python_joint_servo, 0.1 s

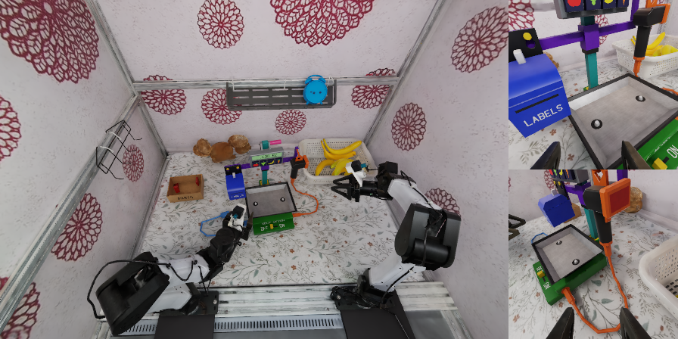R joints -19 96 67 -45 -70 -61, 360 -262 193, 40 85 -34, 86 -47 -18, 39. L joints -47 72 11 51 -24 -1, 275 105 152, 91 -39 -15, -40 -91 -7, 53. Camera -121 67 881, 64 -1 -77, -3 -100 -2
right.servo_j([-0.339, 1.679, 1.161, -0.779, -1.217, -1.060])
right.gripper.move(0.039)
left.servo_j([-0.820, 1.262, 0.190, 0.888, -0.423, -0.010])
left.gripper.move(0.053)

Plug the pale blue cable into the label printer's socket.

right.gripper.move(0.040)
left.servo_j([-0.690, 0.957, 0.096, 0.639, -0.174, 0.054])
